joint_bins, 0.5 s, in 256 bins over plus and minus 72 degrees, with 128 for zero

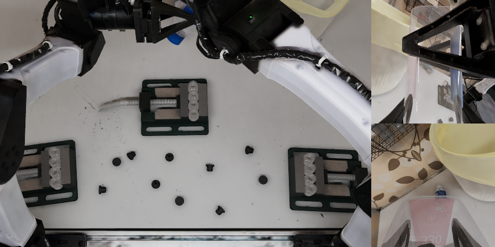R joints 43 105 101 -37 35 60, 429 -41 289, 84 0 -54, -30 -83 -48, 52. L joints -19 111 69 42 70 -30, 390 3 254, 1 -100 0, -87 -1 50, 52. Camera -34 3 878, 33 1 -94, 0 -100 -1

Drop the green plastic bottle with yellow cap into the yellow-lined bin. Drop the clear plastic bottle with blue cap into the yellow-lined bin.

128 128 128 128 127 128 34 128 127 127 128 127 128 32
